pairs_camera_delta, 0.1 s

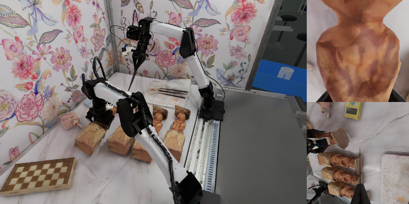R -97 -197 1012, -29 94 20, 37 -8 92, 2. L -260 113 890, -13 74 66, 94 30 -16, 74. Camera 675, -1 -80 -59

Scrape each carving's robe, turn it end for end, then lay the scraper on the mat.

R: position x=+0 y=+0 z=+0 rotation rx=+0.1 ry=+0.0 rz=+0.0 grip=-2 | L: position x=+11 y=+25 z=+6 rotation rx=-4.1 ry=+3.2 rz=-2.5 grip=-41
